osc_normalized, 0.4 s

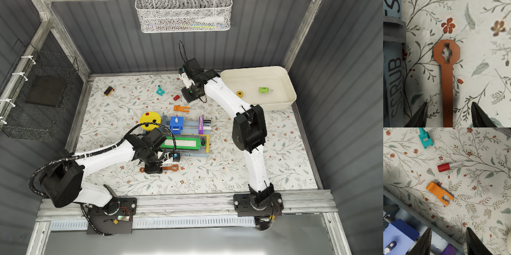R 458 -37 156, 41 25 -88, 52 -86 0, 43. L 158 105 43, 1 -23 -97, -100 -2 -1, 49. Camera -182 -48 959, 50 1 -86, -3 -100 -3

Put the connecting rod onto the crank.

[0.000, 0.000, 0.000, 0.000, 0.000, 0.000, 0.07, -0.007, -0.007, -0.065, 0.000, 0.000, 0.000, -0.04]
